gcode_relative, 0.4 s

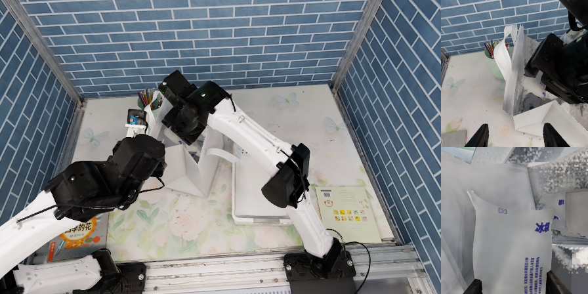R 364 90 236, 33 39 -86, -48 -72 -50, 53. L 249 143 338, 86 -3 -50, -9 -99 -10, 52. Camera -113 -20 860, 55 -2 -83, -6 -100 -1

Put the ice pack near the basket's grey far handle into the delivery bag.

T1 G91 G1 X-7.6 Y-5.6 Z-43.6 A-3.7 B4.2 C4.2 S11.7
T2 G91 G1 X0.0 Y0.0 Z0.0 A0.0 B0.0 C0.0 S52.2
